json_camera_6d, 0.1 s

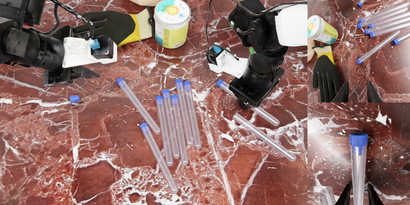R 203 -4 808, 1 50 87, 67 -65 37, 26. L -119 -69 727, 59 14 79, 0 99 -17, 29. Camera 708, 0 -51 -86
{"right": {"position": [0.203, -0.004, 0.808], "rotation": [-0.744, -0.576, 0.340, 0.668, -0.646, 0.369], "gripper": 0.026}, "left": {"position": [-0.119, -0.069, 0.727], "rotation": [0.806, -0.098, -0.584, -0.002, 0.986, -0.169], "gripper": 0.029}}

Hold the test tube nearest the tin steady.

{"right": {"position": [0.203, -0.012, 0.789], "rotation": [-0.742, -0.580, 0.337, 0.670, -0.641, 0.374], "gripper": 0.028}, "left": {"position": [-0.169, -0.043, 0.748], "rotation": [0.881, -0.285, -0.377, 0.128, 0.912, -0.388], "gripper": 0.030}}
